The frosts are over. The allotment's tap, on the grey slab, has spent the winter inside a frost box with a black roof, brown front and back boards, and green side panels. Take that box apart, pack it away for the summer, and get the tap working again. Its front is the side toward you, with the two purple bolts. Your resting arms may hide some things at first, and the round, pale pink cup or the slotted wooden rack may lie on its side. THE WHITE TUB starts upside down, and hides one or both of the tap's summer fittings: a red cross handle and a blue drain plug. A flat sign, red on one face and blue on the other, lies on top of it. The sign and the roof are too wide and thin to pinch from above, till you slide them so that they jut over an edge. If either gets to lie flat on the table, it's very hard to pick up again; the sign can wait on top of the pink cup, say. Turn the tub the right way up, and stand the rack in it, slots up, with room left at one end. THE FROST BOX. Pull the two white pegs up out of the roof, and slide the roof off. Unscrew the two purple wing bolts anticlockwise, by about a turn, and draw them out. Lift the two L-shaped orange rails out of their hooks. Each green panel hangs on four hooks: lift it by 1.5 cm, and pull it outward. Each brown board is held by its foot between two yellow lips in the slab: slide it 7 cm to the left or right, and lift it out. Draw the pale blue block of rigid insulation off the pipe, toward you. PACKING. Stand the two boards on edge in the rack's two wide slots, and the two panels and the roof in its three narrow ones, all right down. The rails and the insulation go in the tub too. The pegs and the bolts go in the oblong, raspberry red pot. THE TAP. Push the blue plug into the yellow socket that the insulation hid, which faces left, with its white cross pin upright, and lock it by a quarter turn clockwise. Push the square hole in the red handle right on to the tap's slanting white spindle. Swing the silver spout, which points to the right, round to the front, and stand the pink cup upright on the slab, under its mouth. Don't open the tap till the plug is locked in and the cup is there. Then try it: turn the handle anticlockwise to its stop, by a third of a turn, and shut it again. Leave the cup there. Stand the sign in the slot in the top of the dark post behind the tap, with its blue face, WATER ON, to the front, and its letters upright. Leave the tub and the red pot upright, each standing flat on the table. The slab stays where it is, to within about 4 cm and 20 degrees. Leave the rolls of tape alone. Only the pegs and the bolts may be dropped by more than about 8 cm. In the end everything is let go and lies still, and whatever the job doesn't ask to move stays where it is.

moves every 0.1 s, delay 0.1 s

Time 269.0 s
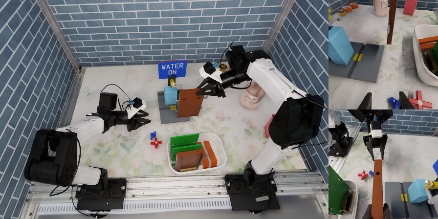C556 R527642360412546488486500599012 L480673354586544527529501404042

R479493433502502499490 L469481425489499513511
R490506452502503499490 L476486441490500511511
R497518468502504499490 L481485453492500509506
R500522489502505498490 L487493466493501506505
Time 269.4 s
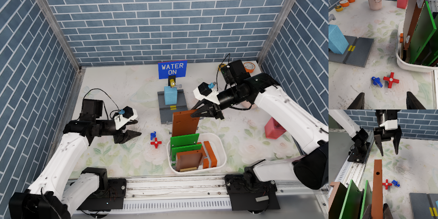C556 R523641336412545483483502598012 L473663337580552528531504405058

R500522498502504497490 L490496475495500504500
R499512504505503498490 L494500482495501503500
R499506506506503499490 L497501487497501502500
R499503506507503500490 L499500491
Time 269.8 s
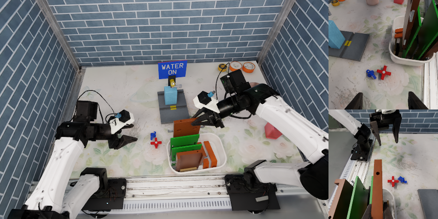C556 R524646334413547484485507599012 L471662332579556526531501405060

R499502506507502500490 L499499493
R499503506506502499490 L499499494
R499503506506502499490 L499499495
R499503505505502499490 L500499496
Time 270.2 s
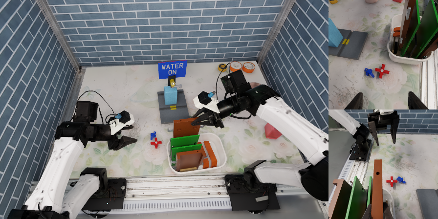C556 R524646335413547486486504599012 L470663331578557525531500405060

R500502503504501500490 L500499498
R500500502
hold
hold
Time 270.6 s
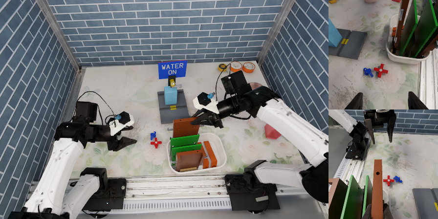C556 R523647336413548488487501599012 L470662331578557526530501405060

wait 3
R499504501
R498508502502500501490
R498513501
R498516500501500500490
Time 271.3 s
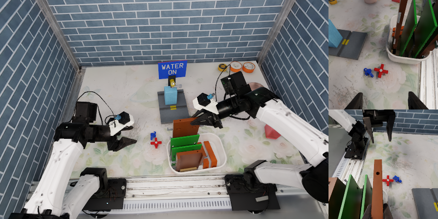C556 R523649336413548489487500599012 L470662331578557526530501405060

R499514500
R499513499499500500490
R499508500
R499503500
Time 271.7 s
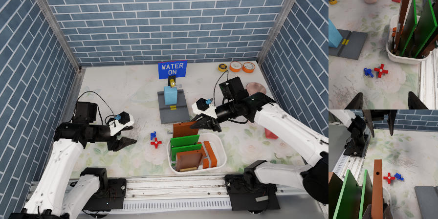C556 R523654335413548488487501599012 L470662331578557526530501405060

hold
hold
hold
hold
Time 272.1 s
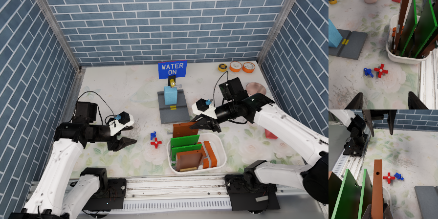C556 R523654335413548488487501599012 L470662331578557526530501405060

hold
R499502500
R499504501501500500490
R499507500
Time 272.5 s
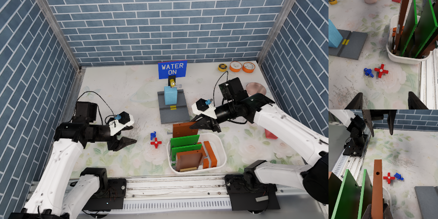C556 R523655335413548488487501599012 L470662331578557526530501405060

R500509500500500500490
R500506500
R500503500
hold
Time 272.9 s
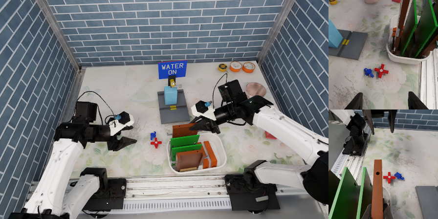C556 R523657335413548488487500599012 L470662331578557526530501405060

hold
hold
R500505501
R499509502501500501490
R500514502
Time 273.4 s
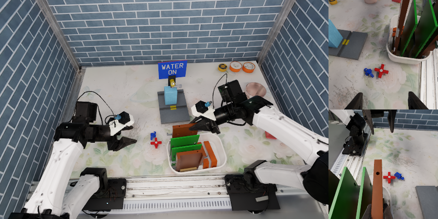C556 R523658335413547488487500599012 L470662331578557526530501405060

R500516501
R500514501500500500490
R500512501
R500507501
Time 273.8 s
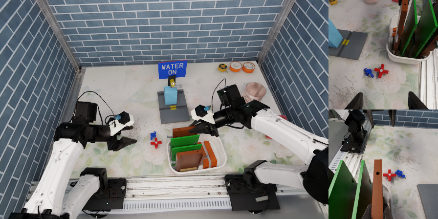C556 R523662335413547489487500599012 L470662331578557526530501405060

R500504501
R500502501
hold
R500502501
R500502501
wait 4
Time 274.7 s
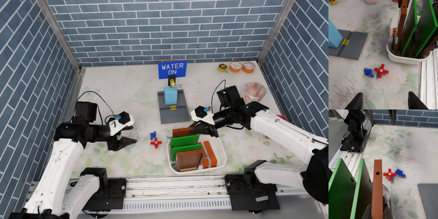C556 R523663335413547489487500599012 L470662331578557526530501405060

hold
R500501500499500499514
R500501500499500499510
R500501500499500499508
hold
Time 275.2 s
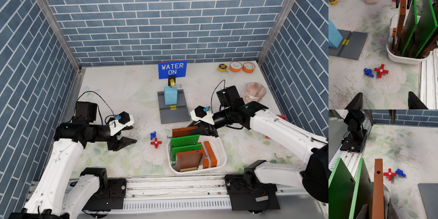C556 R523664335413548488487501599022 L470662331578557526530501405060

hold
hold
R511494492497498498500
R521489485493496497500
R528478498496501495500
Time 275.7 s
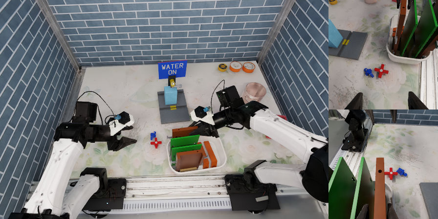C556 R525663334414549487486503599022 L470662331578557526530501405060

R531471512499505493500
R521484526497512485506
R511502534493517477506
R496519546490527469515
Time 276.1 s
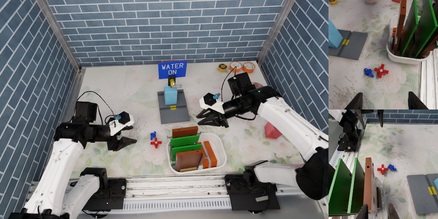C556 R531654342416553495495502600026 L470662331578557526530501405060

R487524559489537465512
R479520572495548470518
R477515584502557475513
R478513586509564486519
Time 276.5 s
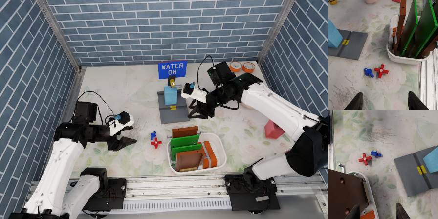C556 R522661358440579512529508595050 L470662331578557526530501405060

R478510588515567494513
R480512583519567504517
R480512579522565511512
R484518568522558515515
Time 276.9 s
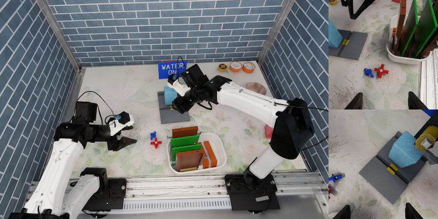C556 R512670378464580547575496566074 L470662331578557526530501405060

R489526555520552515509
R496526541517541513508
R499520531515532512500
R501508523513523509500
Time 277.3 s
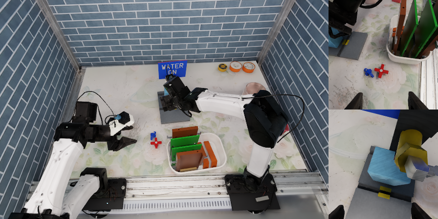C556 R507682389480572567595497532086 L470662331578557526530501405060

R502501518511517507500
R502497513509512505500
R503497509507509503500
R503498506506507501500
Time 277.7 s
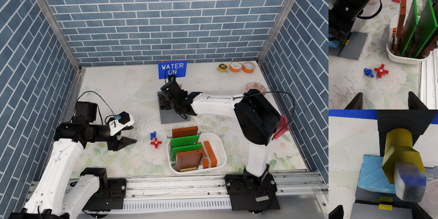C556 R507683392482566573598502522086 L470662331578557526530501405060

R504500505505506499500
R504501504504505499500
R504502504504504499500
R504502503503504499500
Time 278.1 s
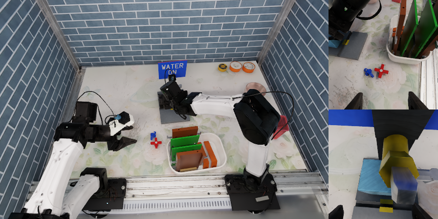C556 R507683393484565575598502519086 L470662331578557526530501405060

R503501502502503499500
R502500501
hold
hold
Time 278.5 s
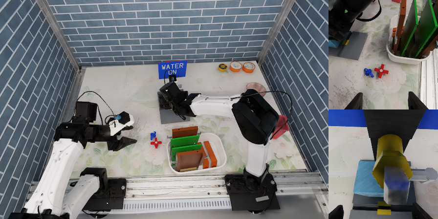C556 R507683393487563576599501516086 L470662331578557526530501405060

hold
hold
R497498508504499501500
R495496518508498502500
R496499523509498501500
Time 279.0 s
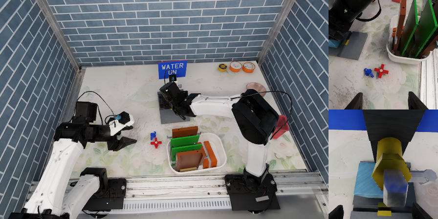C556 R507682394486562577599502517086 L470662331578557526530501405060

R499502525508499500500
R502503521506500499500
R504501518505500499500
R502498512504500499500
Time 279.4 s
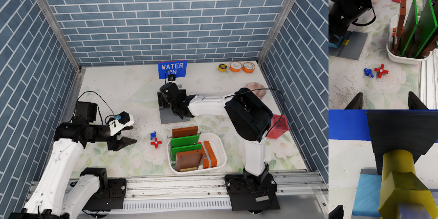C556 R506685400485557581598501518086 L470662331578556526530501405060

R501495509503499499500
R501496507
R502497506
R502497506
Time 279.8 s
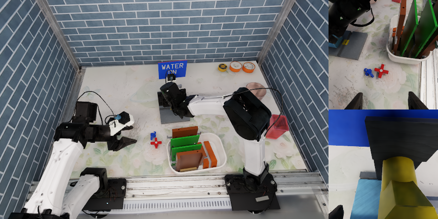C556 R505685400484556582598501518086 L470662331578556526530501405060

R502497505
R501498504
R500498503
R498498502
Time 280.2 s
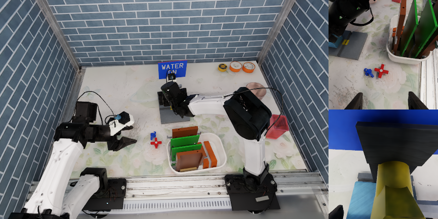C556 R506685401485555582598500518086 L470662331578556526530501405060

R498497502
R498497501
R498497501
R499498500
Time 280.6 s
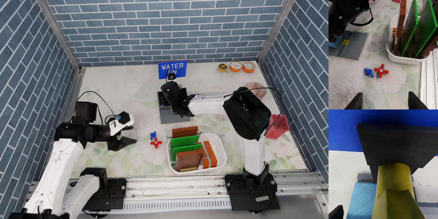C556 R506684402485555582598500518086 L470662331578556526530501405060

hold
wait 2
R499499500500500501460
R499499500500500501460
R500499500500500501460
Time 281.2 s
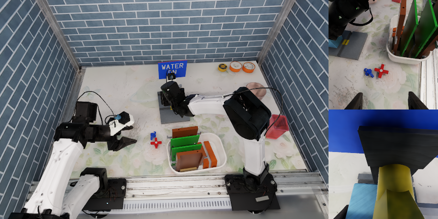C556 R506684402485555582598499518064 L470662331578556526530501405060

R497499499500499501460
R497499499500499501460
R497498499500499501460
R502503490495500499490
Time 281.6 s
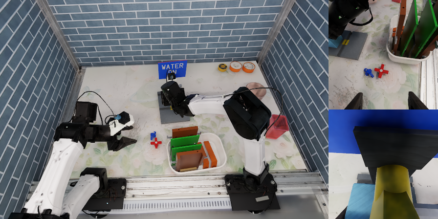C556 R506684402485555582598500518063 L470662331578556526530501405060

R505508480489500498490
R506505473486501497490
R509503466483501497490
R508501464484500496490
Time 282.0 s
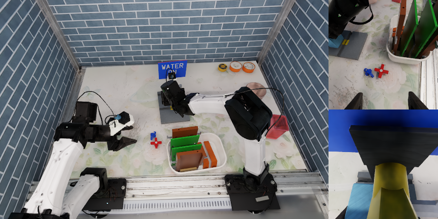C556 R507684399485560578598501517063 L470662331578556526530501405060

R506500466485500497490
R505498472489500498490
R504496478491500498490
R503497482494500498490
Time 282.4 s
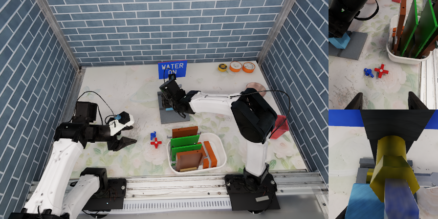C556 R507684394486567572598502517063 L470662331578556526530501405060

R504497486496500498490
R505497489497500499490
R506497490497500499490
R506497490
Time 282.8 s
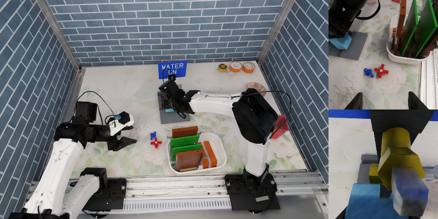C556 R507684392485569571598503518063 L470662331578556526530501405060

R506497491
R505497493
R504498495
R503499498
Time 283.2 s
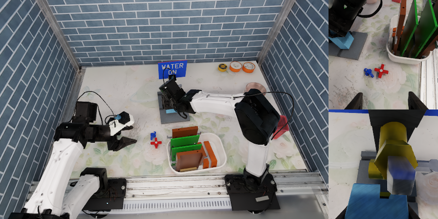C556 R507683390485571569598502518063 L470662331578556526530501405060

R502500499
hold
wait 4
R507498495500493491490 L498508507492493504500
R514496488499485483490 L497516514484487508500
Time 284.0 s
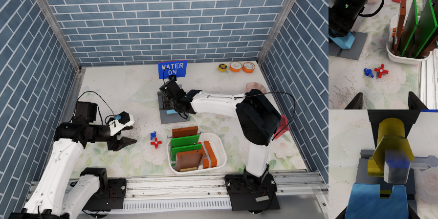C556 R508683389486572568598501519063 L470662331578557526531500405060

R527486477500473474490 L501528520473481515495
R536476470500465468490 L506535524466478521495
R544467464500458464490 L508537530465473528493
R547462462500453462490 L508537536467469533495
